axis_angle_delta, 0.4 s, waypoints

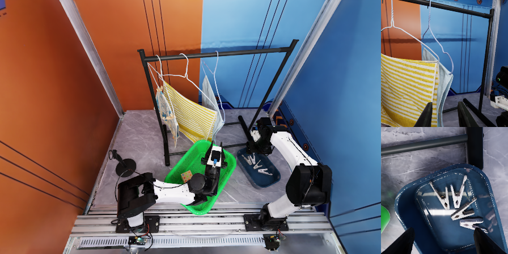R 318 -302 123, 19 -1 -98, 0 -100 1, 71. L 236 -57 326, 93 -22 28, -23 -97 1, 32. Camera -129 54 877, 64 -1 -77, -1 -100 0

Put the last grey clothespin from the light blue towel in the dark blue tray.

right position: -1.2 0.2 5.1; rotation: 0.27 -0.96 -0.05 2.3; gripper: 8.0
left position: 0.0 0.0 0.0; rotation: -0.54 0.72 0.43 0.3; gripper: 3.2
